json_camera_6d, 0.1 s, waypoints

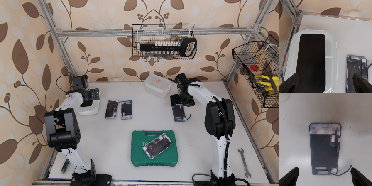R 259 79 1008, 4 51 86, 100 -3 -3, 91. L -314 13 1007, -3 1 100, 99 -10 3, 90. Camera 893, -4 -66 -75
{"right": {"position": [0.259, 0.079, 1.008], "rotation": [-0.009, -0.857, 0.515, 0.999, -0.030, -0.032], "gripper": 0.091}, "left": {"position": [-0.314, 0.013, 1.007], "rotation": [-0.101, -0.995, 0.004, 0.994, -0.101, 0.034], "gripper": 0.090}}

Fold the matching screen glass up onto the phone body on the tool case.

{"right": {"position": [0.260, 0.092, 1.030], "rotation": [-0.006, -0.856, 0.517, 0.999, -0.026, -0.030], "gripper": 0.092}, "left": {"position": [-0.314, 0.011, 1.007], "rotation": [-0.099, -0.995, 0.007, 0.995, -0.099, 0.034], "gripper": 0.091}}
